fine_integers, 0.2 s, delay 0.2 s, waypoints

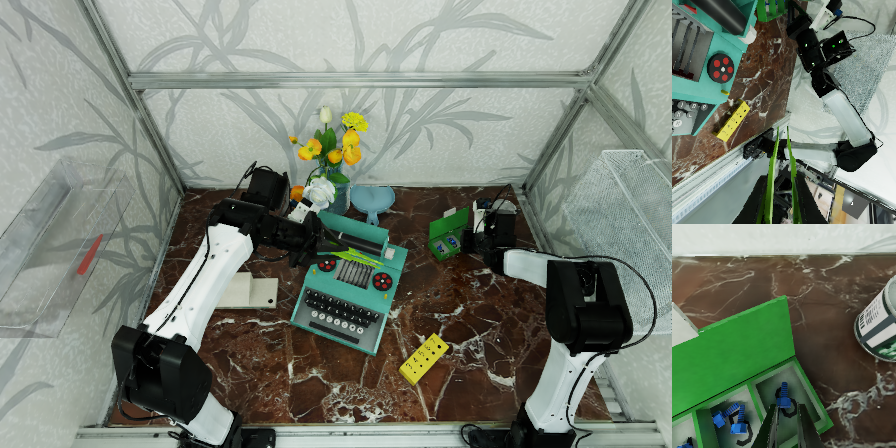R 521 -308 50, 77 -1 -64, -2 -100 0, 16. L 312 71 279, 3 -87 -50, 20 -49 85, 20. Camera -79 74 873, 61 0 -79, 0 -100 0
52105,-30785,4985,28386,-189,13218,1616,31243,7079,27942,20838,2280,-875,1994

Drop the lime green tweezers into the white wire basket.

44555,-24095,12866,25599,3270,16428,1753,30465,6827,27470,21506,2765,-1813,2028
